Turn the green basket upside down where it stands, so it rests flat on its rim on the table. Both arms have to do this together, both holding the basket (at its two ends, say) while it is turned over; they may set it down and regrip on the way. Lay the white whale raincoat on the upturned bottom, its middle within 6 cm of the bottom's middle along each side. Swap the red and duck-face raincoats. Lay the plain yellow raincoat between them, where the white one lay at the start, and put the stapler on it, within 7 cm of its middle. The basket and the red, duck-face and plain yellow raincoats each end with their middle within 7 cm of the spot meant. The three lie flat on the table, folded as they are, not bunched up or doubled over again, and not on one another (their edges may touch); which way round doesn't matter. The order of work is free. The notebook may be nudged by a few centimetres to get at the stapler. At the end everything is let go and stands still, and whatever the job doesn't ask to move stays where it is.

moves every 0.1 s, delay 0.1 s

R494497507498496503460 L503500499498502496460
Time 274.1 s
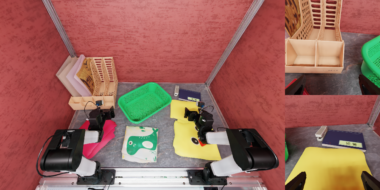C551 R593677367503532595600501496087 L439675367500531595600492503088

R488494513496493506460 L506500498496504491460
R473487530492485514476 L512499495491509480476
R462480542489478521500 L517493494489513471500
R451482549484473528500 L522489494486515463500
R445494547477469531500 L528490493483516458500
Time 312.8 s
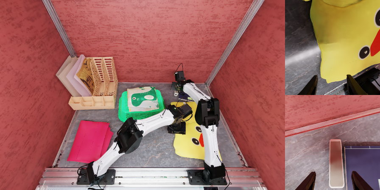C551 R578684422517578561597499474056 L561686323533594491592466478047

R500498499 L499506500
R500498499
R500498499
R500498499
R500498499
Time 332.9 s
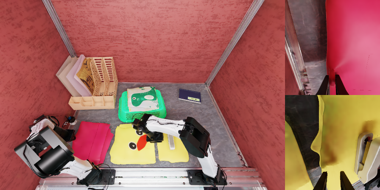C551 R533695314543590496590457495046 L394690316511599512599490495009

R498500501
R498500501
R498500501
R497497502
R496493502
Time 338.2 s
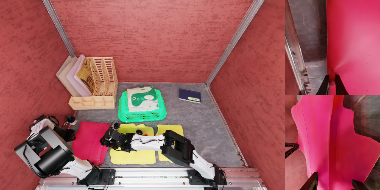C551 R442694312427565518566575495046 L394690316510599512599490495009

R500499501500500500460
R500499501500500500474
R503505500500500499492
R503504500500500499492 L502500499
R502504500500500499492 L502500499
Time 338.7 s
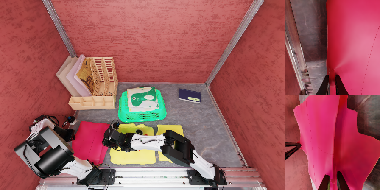C551 R441692312426565519565576495009 L393690316510599512599491495009

R502504500 L502500499
R502504500 L502500499
R502504500 L502500499
R502504500 L502500499
R502504499
R502503500
R502503500
R502503500
R502503500
R502503500
R502503499
R502503499
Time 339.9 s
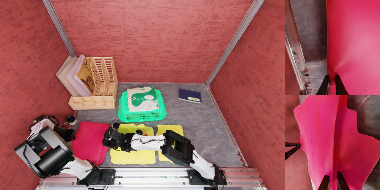C551 R441693312426564519565576495009 L394690316510599512599491495009

R502503499
R502503500
R502502500
R502503500
R502503499
R502502499
R502502500
R502502500
R502502500
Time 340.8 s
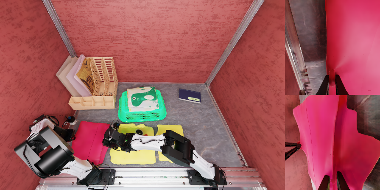C551 R441693312426564519565576495009 L394690316510599512599490495009

R502502500
R501502500
R501502499
R501502499
R499498500 L502498500
R497494500 L504495500
R491484500 L510489500
R485475500 L515484500500501500492
R479463500 L518478500500502500492
R472453501501500506492 L519475500
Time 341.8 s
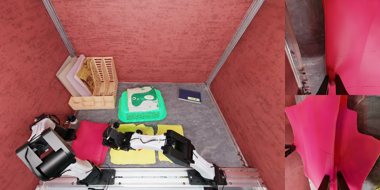C551 R442691312430569518570571494009 L397687316510599512599490494009

R475443503501500507492 L518464502
R481439505501500506492 L517454504499501499492
R496438507500500504492 L520447507
R507436509500499504492 L523445508500499498492
R526447506500498503492 L537459506500497496492
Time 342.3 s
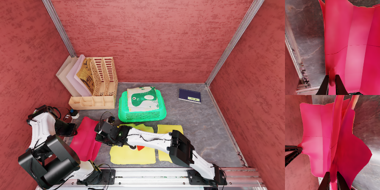C551 R440674313433572520572569494009 L406668318512599511599489489009

R540446506500498505492 L548473505500496495492
R550446504501497508492 L562488503500495493492
R551449504502497510492 L567496504500494492492
R549456504503496510492 L568502503500493491492
R546462505503496510492 L566503503499492491492
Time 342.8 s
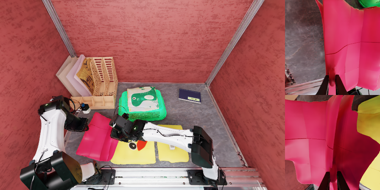C551 R467669314442580516580560491009 L431660318519598510597482486009

R545464506504496510492 L566503504499491491492
R546464507505496511492 L566503506500491492492
R547465508505496510492 L566504507500490492492
R548466508506496509492 L566503508500490491492
R549469509506496508492 L567503508500489491492
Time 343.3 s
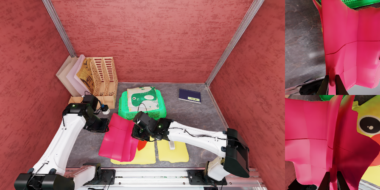C551 R495667313445582513582557491009 L459660317528596508595473486009

R551472509506497507492 L569503508500489491492
R552474509505496506492 L570503509500490490492
R552476509506496505492 L571504511499490490492
R553478509506496504492 L571505512498490490492
R555480509506496504492 L574503513499491490492
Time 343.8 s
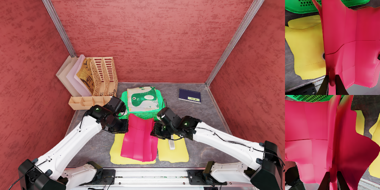C551 R520665314448584512584553491009 L484660316536593508593465489009

R556480511507496503492 L575498515501491490492
R556481512508495503492 L577495516502492489492
R556483512508494502492 L578496515502492489492
R557485512508494501492 L579496515502493488492
R558486511508493501492 L580496514502493488492
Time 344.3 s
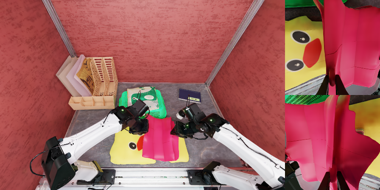C551 R548663315452587510586549489009 L511662317543590507590457494009

R558486511509492500492 L581495514502494487492
R559485511510491500492 L582494514502494487492
R558483512511490500492 L582493515502494487492
R559483515511490500492 L583492516503494487492
R560486515510490500492 L583492517503494487492
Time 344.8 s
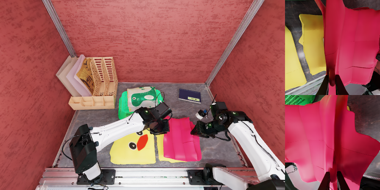C551 R580663315457590509589544487009 L542663317551586506586449496009

R561487515510490499492 L583492517504494487492
R563488515510490499492 L583493517504494488492
R562489515510490498492 L579494516504494490492
R561491515509491497492 L575494515503494491492
R551494513508492498492 L561499514503494493492
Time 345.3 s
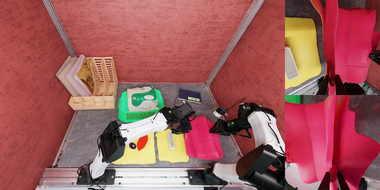C551 R606662317457590510590544492009 L572661319559580507580441497009

R542496512507493498492 L549503513503494495492
R528504510507495499492 L533514512503495498492
R519511510506497499492 L524520513503495498492
R512519510506498499492 L515529513503496498492
R509527511505499499492 L513533514504496497492
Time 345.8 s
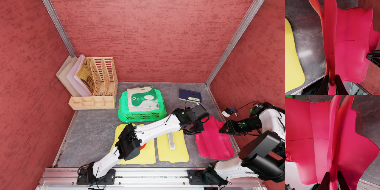C551 R616664317457590509590543498009 L583664319560580507580440499009

R508532512505500499492 L513537515504496496492
R508532513505501499492 L515533516505496494492
R511531514506501498492 L515526517506496491492
R514530515506501498492 L514524517507496491492
R519528514506501498492 L508521516507497491492
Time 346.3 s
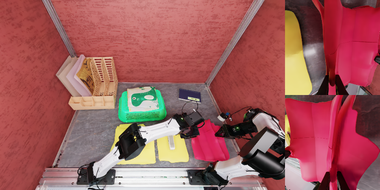C551 R617678317456589508590544498009 L581682318555583505583445501009

R523527514506501498492 L505514516507497490492
R526525514507500497492 L502508516507498489492
R525525513506499498492 L502500517508498488492
R520519513506499498492 L505492517508499487492
R517514513506499498492 L503494517507499490492
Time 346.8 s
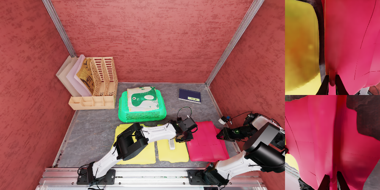C551 R623687317456589509590544496009 L577692317555583507583445501009

R512507512506499498492 L505494516506499492492
R509504512505499498492 L505494516505499493492
R507502511505500499492 L505494515505499494492
R506501511505500499492 L504494515505499494492
R506501511505500499492 L504494515506499494492
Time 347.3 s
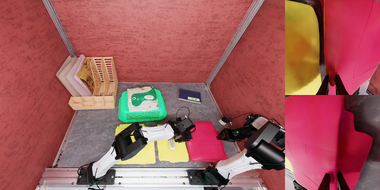C551 R625689317457590510590543498009 L577692318558581507581442501009

R506502511505500499492 L505493515506498495492
R506501510504500499492 L505494514505499495492
R504500509504500499492 L505493512505499496492
R503498507503500499492 L504494509504499497492
R503498505 L503495507503499498492
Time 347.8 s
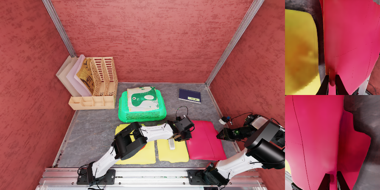C551 R626690319457590512590543499009 L578692320561579509579439500009

R502498503 L503496504502499498492
L502497503
L501498502
hold
hold
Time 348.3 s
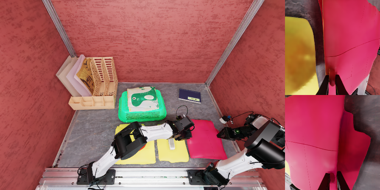C551 R627690320458590514591542500009 L578691321562578510578438498009

hold
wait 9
R499500499499500501535 L500499500500499500539
R499500499499500501535 L500499500500499500539
R499500499500500501526 L500499499500500500529
L500501494
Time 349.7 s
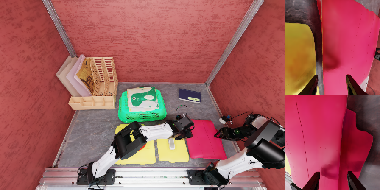C551 R626690320457589512590543500043 L578690323562577514578437499046

L500502492498502501500
L500503492497502501500
L500503492498501501500
R502495501 L499499493
R502492500 L497496494
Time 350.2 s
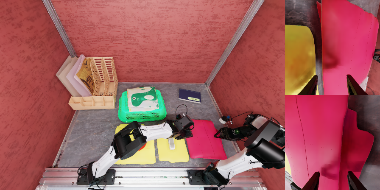C551 R626690320457589512590543500043 L578690323562577514578437499047

R501479499500501499500 L488483495
R499467498499500499500 L481472494499501502500
R482459496495499497500 L463469493501501505500
R465456493491499495500 L449471492502502508500
R440462490486498493500 L429485492503503513500
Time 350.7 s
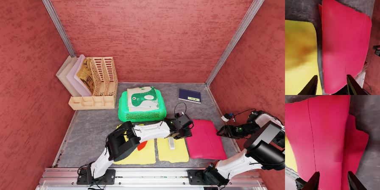C551 R624680321460591510591540501043 L570679320561578513579438499047

R426469488483500492500 L418496496503503516500
R420479486482503489500 L412504497503503518500
R420486483482506488500 L411507497502503519500
R423494484486510485500 L411508495501504518500
R426499487489512483500 L411509494500505517500
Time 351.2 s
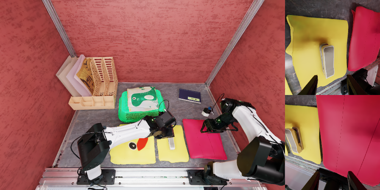C551 R590670319472596490595529508043 L537674318548586514587452496047

R428507490494514482500 L410512493498506516500
R429512495499515482500 L411514491496507515500
R430519501504516484500 L412517489494508513500
R429524506507517486500 L413518486493509511500
R428528512511517489500 L414520484491510508500
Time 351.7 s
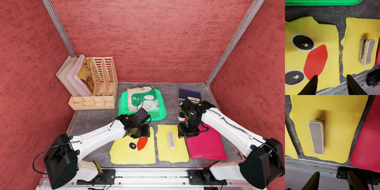C551 R561673312491598483599511508043 L505676318536592514593464497047

R426529516515516492500 L416520482490511506500
R434532517516514495500 L418521481489512504500
R443535517515513498500 L421522479489513502500
R462535518513511500500 L433526479490514500500
R476535518511509502500 L446529478491515498500
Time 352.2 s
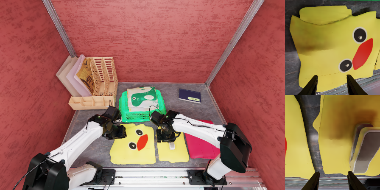C551 R535687310502600491600498502043 L469682316531595506595469500047

R487529517509507503500 L470532481493515497500
R493526513507505502500 L487535486494513497500
R496519511506504501500 L499532490495510497500
R496514510506503501500 L503527496497507496500
R498509509505503500500 L504518499498505497500
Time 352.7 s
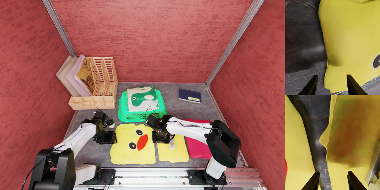C551 R531696313501600495600499496043 L457694311531595497595469493047

R499507508504502500500 L504514499498503497500
R501506506504502499500 L504509498497502497500
R501505506504502500500 L504507495496502497500
R501505506504502500500 L503506494495501497500
R501505505503502499500 L503505493495501497500
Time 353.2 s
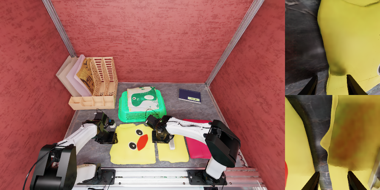C551 R531697313500600497600500495043 L457697313531595500594469490047

R501503505503501499500 L503505492495501497500
R500502504 L503505492494501498500
R500502502 L502504493495501498500
L502503495496501499500
R501502499 L501500496
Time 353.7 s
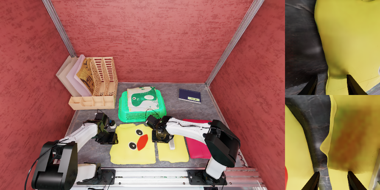C551 R531698315501600500600499494043 L458698312533594497594467490047

L501500497
L500500498
hold
hold
R500504499500500500460 L500501499500500500460
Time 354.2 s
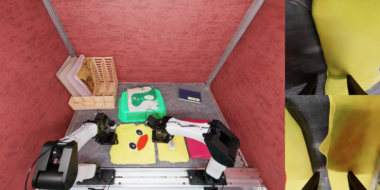C551 R531698315501600500600499494043 L458698311533594495594466490047

R500508499500500500460 L500501500500500500460
R500507499500500500478 L500501500500500500472
R500500500500500500504 L500500500500500500500
L500500500500500500504
hold
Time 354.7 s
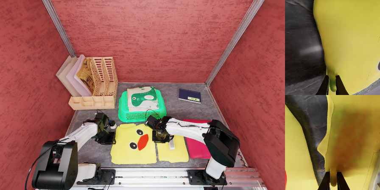C551 R531698315501600500600499494010 L459697311535594495593465490009

hold
hold
hold
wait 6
R500501501500500500489 L500501501500500500489
R500503500500500500489 L500503501500500500489
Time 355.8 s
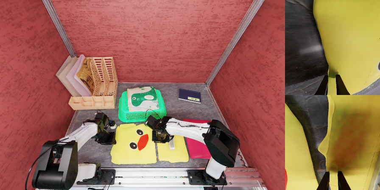C551 R531698315501600500600499494010 L459697311535594494593465490010

R499503500500500500492 L500503500500500500492
R500503499500500500492 L500503500500500500492
R500503500500500500492 L500503501501500500492
R500502500 L500503501
R500503500 L500503501
R500503500 L500503500
R500503500 L500503499
R500502500 L500503499
R500502500 L500503499
R500502500 L500503499
R500502500 L500503499
R500501500 L500500499
R500500500 L500496500
R498495500 L494491500500500502492
R496490501500501501492 L487486501501500503492
R484485501 L472482502502500505492
R472480501500501502492 L458479503502500508492
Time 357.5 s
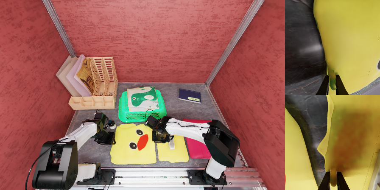C551 R531698315502600500600498494009 L457697311535593494593464491009

R451480500500501504492 L443482503503501511492
R437481499500500506492 L433487502503504513492
R428485497500500506492 L427491500502506513492
R426487496499501506492 L425494499501507513492
R426488494499502506492 L425495501501508513492
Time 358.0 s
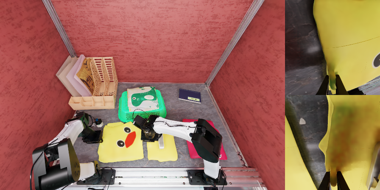C551 R509696316499600501600501496009 L432693312527596498596473496009

R427488494498502506492 L425494502501509514492
R435489494498502505492 L428494509501509514492
R443491493498502505492 L430494516501508514492
R461492493498502503492 L434494528501507514492
R474492493497502502492 L436495537501506515492
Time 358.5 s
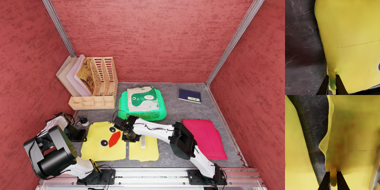C551 R482697315493600502600507495009 L407693316516599498598484491009

R487491494 L444495541502504514492
R493489495 L450496540502502513492
R496488495 L462497530502500511492
R496488495 L470497524501500509492
R495489495 L480496515501500507492
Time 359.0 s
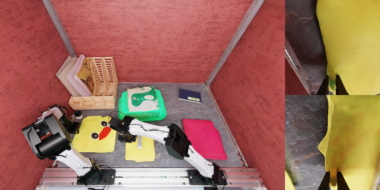C551 R480698315494600501600506494009 L393695328506600498599493488009

R495489495 L485494511501500506492
R495490496 L489493507501499505492
R497494496 L490492507502499505492
R498497496 L490492507502499505492
R499498497 L490493507502500505492
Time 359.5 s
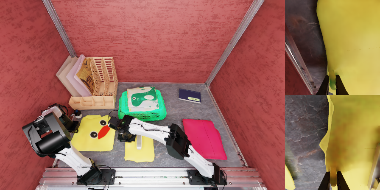C551 R479695315493600501600507493009 L391695329505600498599495488009

R499498498 L491493506501500504492
R499498499 L494494504501499503492
R500498500 L497497502
R500498500
hold
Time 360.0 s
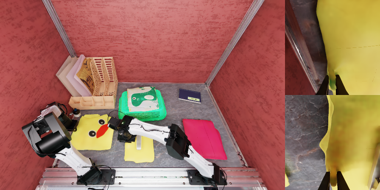C551 R479695314493600500600507494009 L388694331502600499599498488009

hold
hold
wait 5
R500499500501499500535 L500500499500500500535
R500498500501499500535 L500500499500500500535
R500499501501500500526 L501500499500501500526
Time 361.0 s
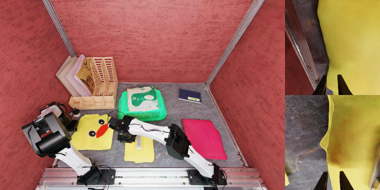C551 R479695313493600499600507494030 L388694331501600499599499488029

R501499503 L502500498
R502499504 L502500498
R502499504 L502500497
R502495504 L502497498
R501491503 L502494498
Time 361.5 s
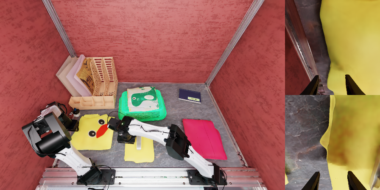C551 R479696313493600499600507494043 L388694331500600500599500489042

R503476502 L503480498
R505462501 L504466499
R513446498 L509449501
R523438494 L514439502
R528447492 L519448500
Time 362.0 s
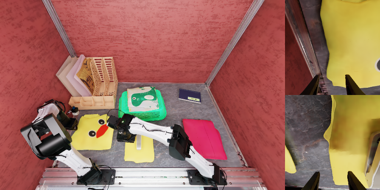C551 R479687312491600499599509494043 L389685331500600500599500488042

R528461491 L521461496
R522484494500500496500 L515479494497499497500
R515501497499500494500 L509490495497498498500
R508507500499500495500 L504494498
R506507501500500496500 L501494501
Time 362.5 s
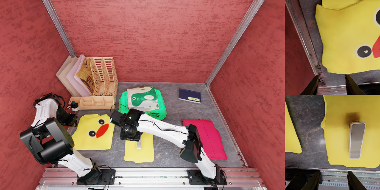C551 R486672310489599500599511494043 L394674330501600499599499487042

R504507501500500496500 L500494502
R504507501500500496500 L500494503
R504506501500500497500 L500495503
R502506501 L500497502
R501506501
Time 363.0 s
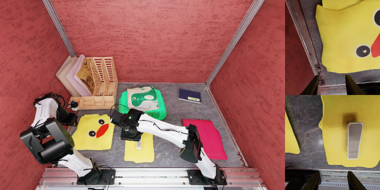C551 R487672310491600501599509494043 L394673331501600499599499488042

R500506501
R500505501
R500505501
R500503500
hold
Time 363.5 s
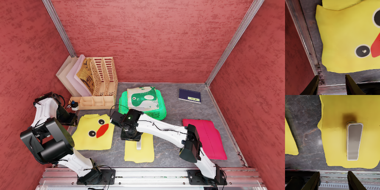C551 R487673310492600500599508494043 L394673331501600499599499488042

hold
hold
hold
hold
hold
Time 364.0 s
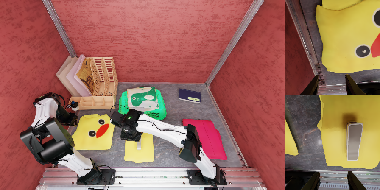C551 R487674310492600500600508494043 L394673331501600499599499488042

hold
hold
hold
hold
hold
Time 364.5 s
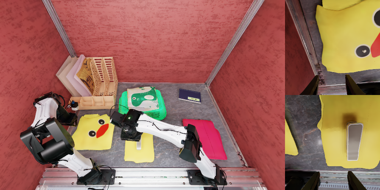C551 R487674310492600500600508494043 L394673331500600499599499488042

hold
hold
hold
hold
hold
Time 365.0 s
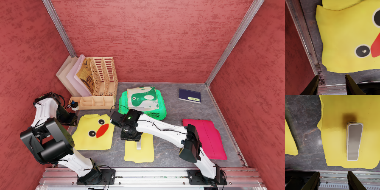C551 R487674310492600500600508494043 L394673331500600499599499488042

done
